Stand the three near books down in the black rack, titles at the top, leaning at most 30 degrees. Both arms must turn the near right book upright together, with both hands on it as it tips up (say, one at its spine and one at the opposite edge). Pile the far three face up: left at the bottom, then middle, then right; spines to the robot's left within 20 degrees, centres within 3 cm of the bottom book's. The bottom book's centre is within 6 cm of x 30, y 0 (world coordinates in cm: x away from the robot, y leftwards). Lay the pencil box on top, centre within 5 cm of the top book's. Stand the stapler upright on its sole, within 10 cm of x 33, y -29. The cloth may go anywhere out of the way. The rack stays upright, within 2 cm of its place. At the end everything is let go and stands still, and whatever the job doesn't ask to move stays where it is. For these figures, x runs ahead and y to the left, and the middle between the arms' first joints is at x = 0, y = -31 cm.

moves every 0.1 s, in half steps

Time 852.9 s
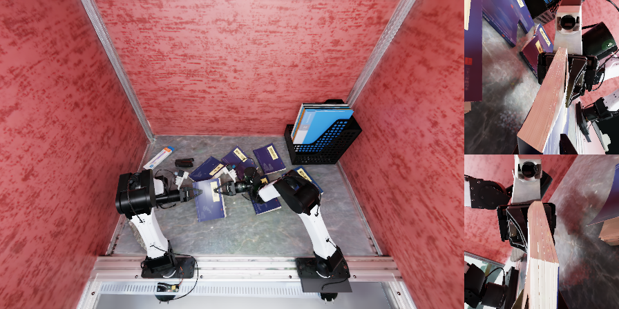C551 R482704355401512491506585552015 L468705355596512524522414454022

R511504510506506496490 L512494503506502507490
R521494512514508498490 L523484508513502510490
R542474518528510502490 L543464516529506509490
R561454525539512505490 L561446525542510504490
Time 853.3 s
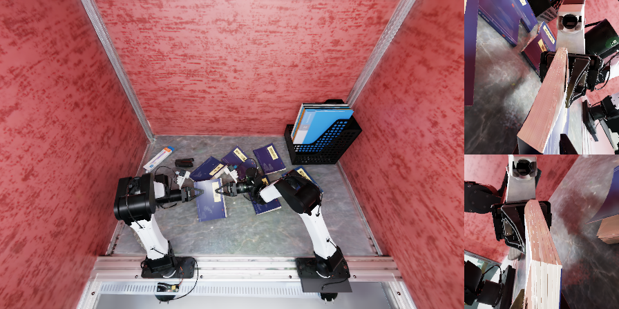C551 R485703355401512493506582557017 L470703355596516525527418449022

R573434532549512508490 L572430534553518496490
R574422535555512510490 L574418535557522492490
R572412534559508510490 L574410535562524492490
R573408528561506511490 L574406526562526490490
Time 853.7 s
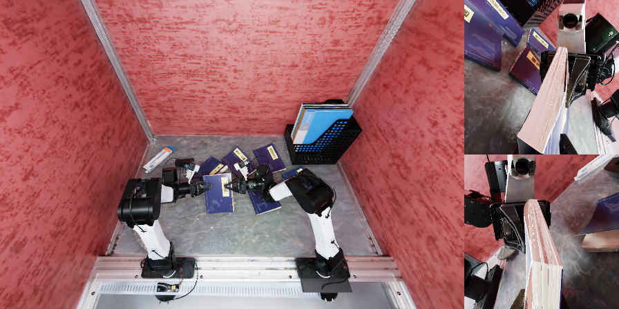C551 R496697360401511501509568573018 L481696360597514522525432431022

R572404525561504511490 L574404522562528490490
R574402522561502511490 L574402517562530490490
R573398519564500510490 L575400515565532489490
R573396515564498510490 L573400510567534490490
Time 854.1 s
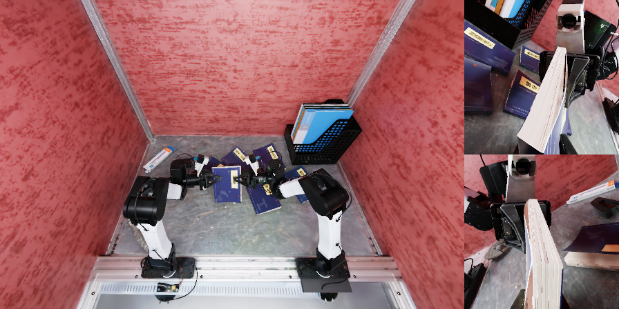C551 R506688365401508508511548587018 L492687366598509519521452415022

R573398510565498508490 L573402506567536490490
R574398506565496508490 L573404504566538491490
R573400504566494505490 L574408502568538492490
R573404499567494503490 L572412501567536494490
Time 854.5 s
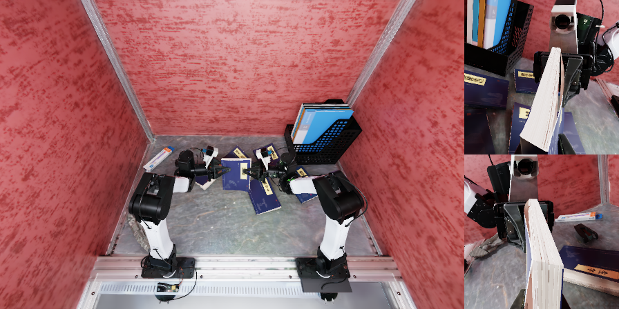C551 R517677369401504514514524596018 L502675371599504511512475404020

R551426491552492502490 L551436491551532495490
R529448485536490504490 L529458485536526495490
R514466480521488501490 L512478479522520495490
R509470480516488503490 L508482479518520495490
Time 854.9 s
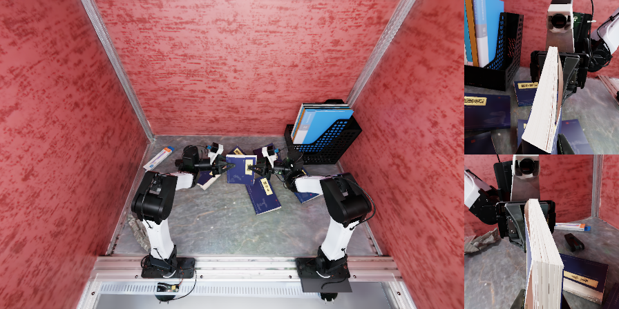C551 R521673371401503515516513598017 L506671372600502508508487401018

R509470480516488503490 L508482479517520497490
R509468480516488503490 L508480479517520497490
R507468481516488503490 L507480481515518496490
R506470483514490504490 L505482485512514497490
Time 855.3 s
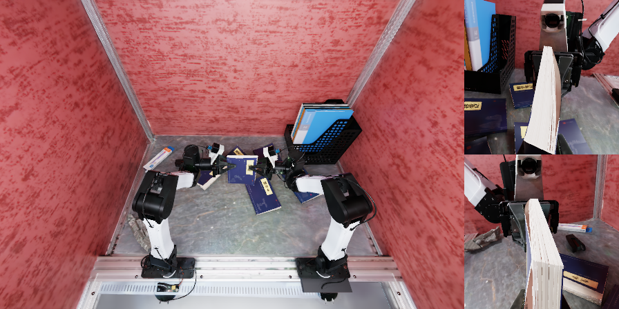C551 R522672370401502513513509599017 L507670370600501502502490401016

R502474486510492502490 L501486489510510498490
R500480491507494503490 L498492495507504499490
R500484496 L499496497
R500490500
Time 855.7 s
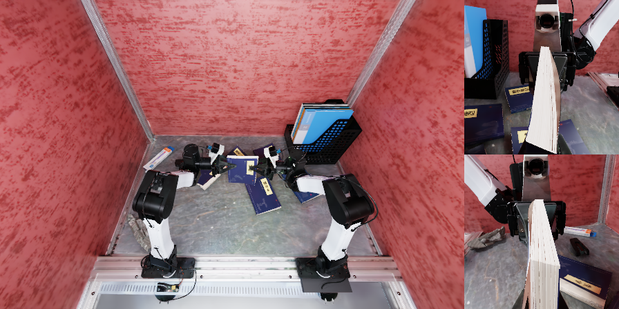C551 R522670368400501509509506599015 L508668369600501498498494400015

R499490502
R501492503
R501492503
R501492503
R499492502
R499492502
R501492503 L499504502
R501492503
R499492502
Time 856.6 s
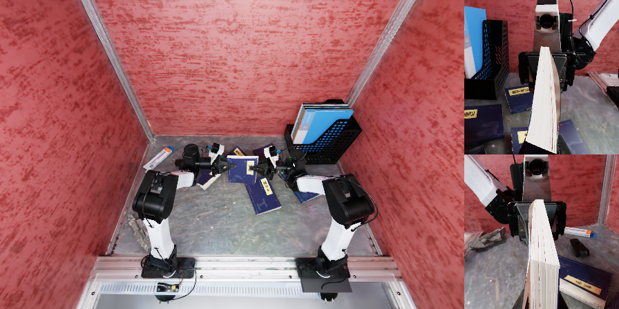C551 R522670368400501509509506599015 L508668369600500498498494400015

R499494502 L499504502
R499494502 L499504502
R501496503 L499506502
R501496503 L499506502
